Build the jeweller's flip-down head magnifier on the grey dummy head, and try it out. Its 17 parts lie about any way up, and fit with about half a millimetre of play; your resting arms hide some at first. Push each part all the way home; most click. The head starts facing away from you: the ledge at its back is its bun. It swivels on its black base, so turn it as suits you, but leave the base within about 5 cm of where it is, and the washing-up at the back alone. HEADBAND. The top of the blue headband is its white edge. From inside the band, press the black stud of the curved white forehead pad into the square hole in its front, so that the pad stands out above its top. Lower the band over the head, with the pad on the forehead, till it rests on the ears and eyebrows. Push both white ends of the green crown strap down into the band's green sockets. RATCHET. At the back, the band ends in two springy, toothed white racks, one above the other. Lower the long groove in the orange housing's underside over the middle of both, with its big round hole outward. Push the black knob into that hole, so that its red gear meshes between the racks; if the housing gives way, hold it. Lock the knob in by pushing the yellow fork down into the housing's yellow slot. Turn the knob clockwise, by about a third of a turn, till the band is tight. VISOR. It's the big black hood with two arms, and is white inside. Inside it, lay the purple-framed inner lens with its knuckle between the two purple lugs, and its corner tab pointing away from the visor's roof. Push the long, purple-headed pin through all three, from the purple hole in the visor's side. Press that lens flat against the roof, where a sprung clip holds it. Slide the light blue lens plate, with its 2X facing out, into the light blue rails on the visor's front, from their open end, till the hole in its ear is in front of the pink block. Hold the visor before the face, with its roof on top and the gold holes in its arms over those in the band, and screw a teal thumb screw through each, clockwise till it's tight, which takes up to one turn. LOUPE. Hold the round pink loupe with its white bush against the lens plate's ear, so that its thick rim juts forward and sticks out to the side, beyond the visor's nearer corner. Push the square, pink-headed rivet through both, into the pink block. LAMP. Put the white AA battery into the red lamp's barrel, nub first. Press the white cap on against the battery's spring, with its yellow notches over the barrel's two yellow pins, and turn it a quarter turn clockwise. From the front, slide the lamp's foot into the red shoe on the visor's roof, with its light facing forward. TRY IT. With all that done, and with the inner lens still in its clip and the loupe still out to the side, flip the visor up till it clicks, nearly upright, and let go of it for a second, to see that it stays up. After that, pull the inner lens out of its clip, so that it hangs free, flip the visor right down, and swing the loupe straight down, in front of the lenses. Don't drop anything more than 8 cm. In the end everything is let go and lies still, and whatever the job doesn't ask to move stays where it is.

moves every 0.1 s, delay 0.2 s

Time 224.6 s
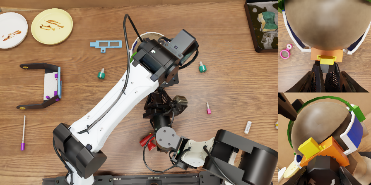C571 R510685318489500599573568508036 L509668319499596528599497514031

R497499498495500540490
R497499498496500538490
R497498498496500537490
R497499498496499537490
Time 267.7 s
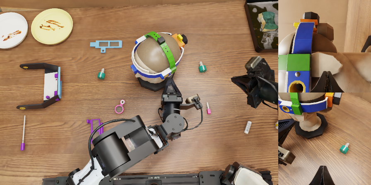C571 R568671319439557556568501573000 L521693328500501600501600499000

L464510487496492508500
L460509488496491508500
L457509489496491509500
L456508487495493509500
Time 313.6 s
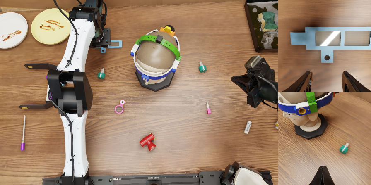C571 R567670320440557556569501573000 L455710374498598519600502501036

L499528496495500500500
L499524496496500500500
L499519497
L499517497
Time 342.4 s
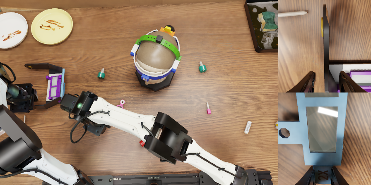C571 R461723294501600499547500588019 L397710311508600501497499600029

hold
hold
R500500500500500500526
R500500500500500500526
R500499500500500500519
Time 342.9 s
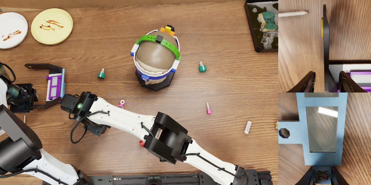C571 R461723294502600499547500588022 L397710311508600501497499600029

hold
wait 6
L500508501500499501500
L500515501500499502500
L502520499499499502500
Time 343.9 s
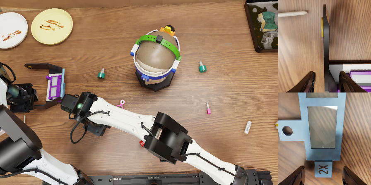C571 R461723294502600499547500588043 L397710311508600502497499600029

L504520496498498501500
L503516496498498502500
L502513496498499502500
L502512496497499502500
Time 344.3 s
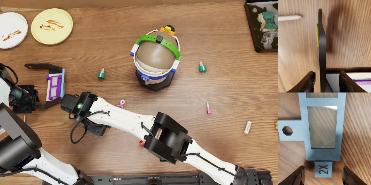C571 R461723294502600499547500588043 L396715312506600504496496600029

L501513496497499502500
L501513497498499502500
L502512497498499502500
L503508497498500502500
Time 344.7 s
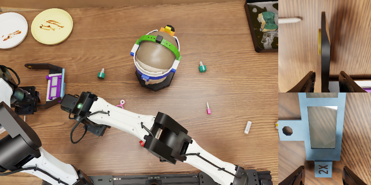C571 R461723294502600499547500588043 L396718312505600504494496600029

L503505497497500501500
L503504497
L502504498
L502503498
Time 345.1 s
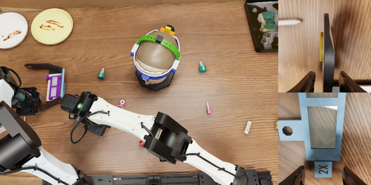C571 R461723294502600499547500588043 L396720311504600504494497600029

L503502498
L503502499
L502501499
hold
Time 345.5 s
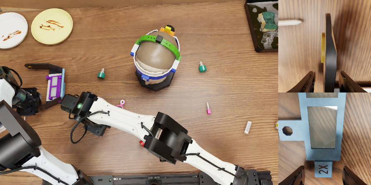C571 R461723294502600499547500588043 L396720311504600502494498600029

hold
hold
L501501500500500500480
L501501500500500500480
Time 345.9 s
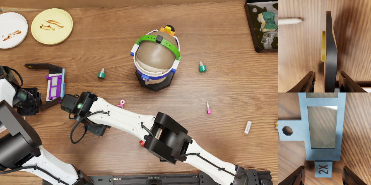C571 R461723294502600499547500588043 L396720311503600502494498600029

L501500500500500500491
hold
hold
hold
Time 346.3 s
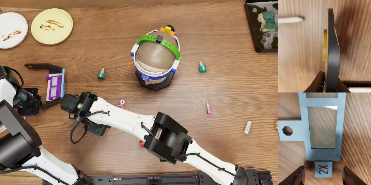C571 R461723294502600499547500588043 L396721311503600501494499600009

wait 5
L499500500500500500492
L499500500500500500492
hold
hold
hold
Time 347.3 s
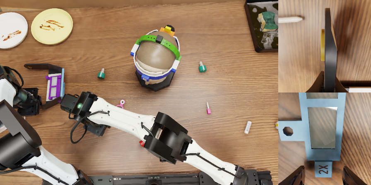C571 R461723294501600499547500588044 L396721311503600501494499600005

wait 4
R499486502
R498471503500501502500
R495461505500501503500
R494462510498504508500
R489465516497507514500
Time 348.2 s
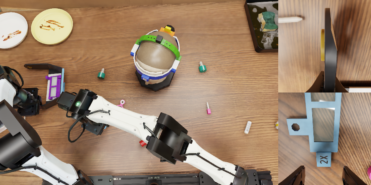C571 R460718294501600500547500588044 L396721311503600501494499600005

R493477513495507513500
R496467519495508516500
R497455521495508518500
R499447521495508519500
